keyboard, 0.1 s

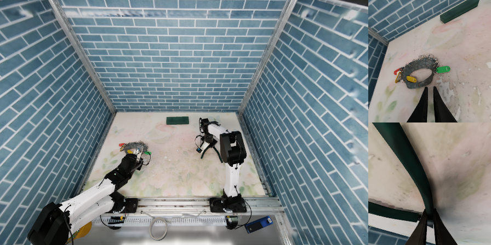R 194 874 510, 16 99 2, -66 9 75, 13. L -287 799 394, 0 55 84, 92 33 -21, 11. Camera 894, 1 76 65, 100 -1 0

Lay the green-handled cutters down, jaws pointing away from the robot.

R> f1 x13 L> x1
